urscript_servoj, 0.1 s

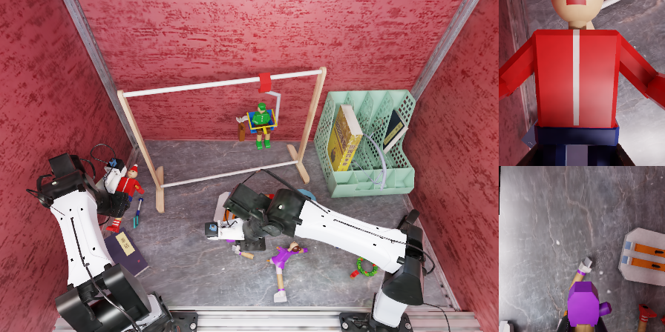R joints 65 104 101 -63 -2 -33, 182 88 211, 16 38 -91, 98 9 20, 14. L joints 34 78 79 -68 15 42, 274 436 233, 45 -2 -89, -17 -98 -7, 50. Camera -119 73 890, 63 -1 -77, 0 -100 2
servoj([1.1321, 1.8167, 1.7657, -1.0945, -0.0324, -0.5703]) # right
rq_move(215) # right
servoj([0.5998, 1.3622, 1.3752, -1.1955, 0.2648, 0.7287]) # left
rq_move(115) # left

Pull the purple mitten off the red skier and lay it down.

servoj([1.1682, 1.9967, 1.8861, -1.2224, -0.0500, -0.7062]) # right
rq_move(255) # right
servoj([0.6380, 1.3746, 1.3954, -1.1637, 0.2400, 0.7828]) # left
rq_move(232) # left
